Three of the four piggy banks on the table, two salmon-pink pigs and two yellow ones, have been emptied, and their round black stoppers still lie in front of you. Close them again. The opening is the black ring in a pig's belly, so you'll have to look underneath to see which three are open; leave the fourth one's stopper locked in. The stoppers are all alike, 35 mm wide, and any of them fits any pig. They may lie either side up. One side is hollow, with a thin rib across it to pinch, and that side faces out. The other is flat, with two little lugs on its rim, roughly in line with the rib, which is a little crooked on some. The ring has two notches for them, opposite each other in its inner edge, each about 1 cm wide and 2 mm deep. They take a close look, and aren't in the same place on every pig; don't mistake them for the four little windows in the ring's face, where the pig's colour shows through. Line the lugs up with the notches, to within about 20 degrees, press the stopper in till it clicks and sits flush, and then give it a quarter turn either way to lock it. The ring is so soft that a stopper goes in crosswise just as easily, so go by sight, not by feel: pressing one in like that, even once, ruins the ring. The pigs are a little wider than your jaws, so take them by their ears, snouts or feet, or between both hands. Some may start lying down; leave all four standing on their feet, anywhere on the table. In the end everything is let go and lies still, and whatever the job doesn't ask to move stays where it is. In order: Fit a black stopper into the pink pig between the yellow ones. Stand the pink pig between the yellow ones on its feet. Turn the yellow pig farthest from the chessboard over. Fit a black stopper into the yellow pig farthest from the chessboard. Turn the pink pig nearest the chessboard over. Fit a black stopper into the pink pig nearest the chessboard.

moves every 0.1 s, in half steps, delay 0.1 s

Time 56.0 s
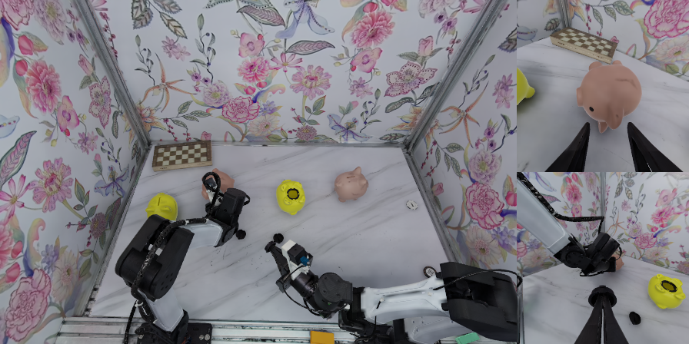C550 R508668330434501575575499566001 L467701391475550583589479540051

L506484520506504495500
L505484518506504495500
L504486516506504495500
L506486515504504495500
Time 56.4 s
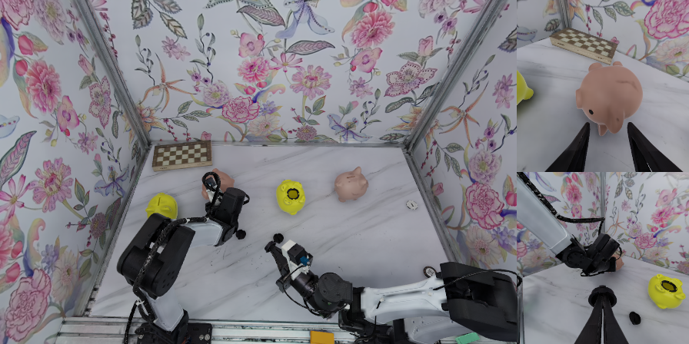C550 R508668330434501575575499566001 L467701391475550583589478540051

L505488513504504495500
L505492509
L502496504
hold
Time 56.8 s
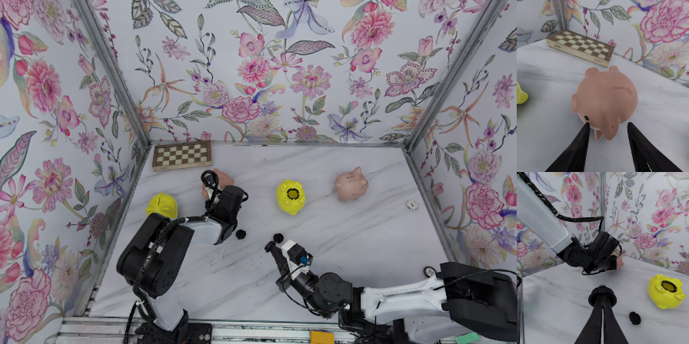C550 R508668330434501575575499566001 L467699393477548584589475538051

hold
hold
hold
L497500499500498500494
L497498499500498500494
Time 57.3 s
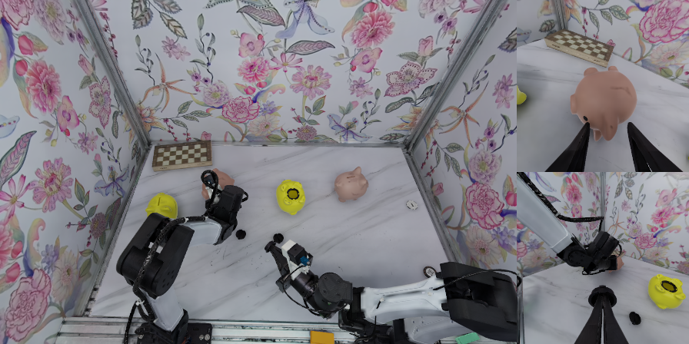C550 R508668330434501575575499566001 L467699393478548585589475538048

L497496499500498500488
L497496499500498500488
L497498499500498500488
L497498499500498500488
